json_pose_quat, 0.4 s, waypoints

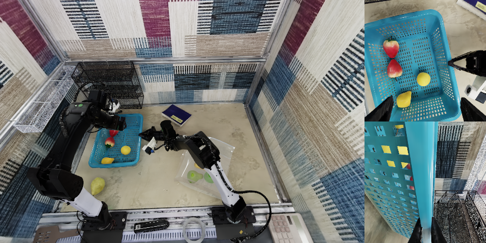R 412 162 103, 15 98 -13, 3 13 99, 12. L 381 252 250, 39 -8 -92, -19 -98 1, 87. Camera -110 -75 883, 62 -1 -79, -4 -100 -2
{"right": {"position": [0.412, 0.162, 0.103], "rotation": [0.048, 0.061, 0.749, 0.658], "gripper": 0.012}, "left": {"position": [0.381, 0.252, 0.250], "rotation": [0.023, 0.975, -0.091, 0.201], "gripper": 0.087}}

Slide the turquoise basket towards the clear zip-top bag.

{"right": {"position": [0.426, 0.104, 0.106], "rotation": [-0.010, 0.005, 0.749, 0.663], "gripper": 0.005}, "left": {"position": [0.357, 0.221, 0.252], "rotation": [0.020, 0.974, -0.086, 0.208], "gripper": 0.088}}
